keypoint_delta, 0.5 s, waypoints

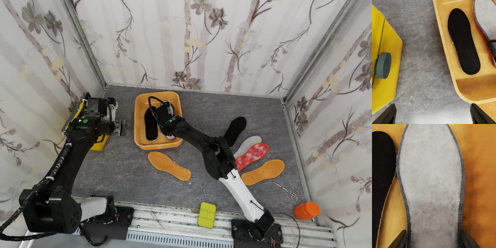R -74 855 593, -5 77 64, 99 -5 15, 59. L -290 698 464, 5 83 56, 100 0 -8, 82. Camera 892, 2 82 57, 100 -2 0

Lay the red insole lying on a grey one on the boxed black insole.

R505478488503515486520506488 L500500500504500499495500500
